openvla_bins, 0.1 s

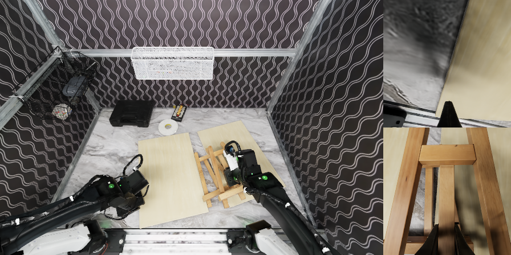R 164 193 725, -21 10 97, 94 -27 23, 19. L -228 332 692, 9 58 81, 89 -42 20, 0. Camera 800, 0 -63 -78

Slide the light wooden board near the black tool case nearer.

128 128 128 128 128 128 11 139 112 139 124 122 131 0
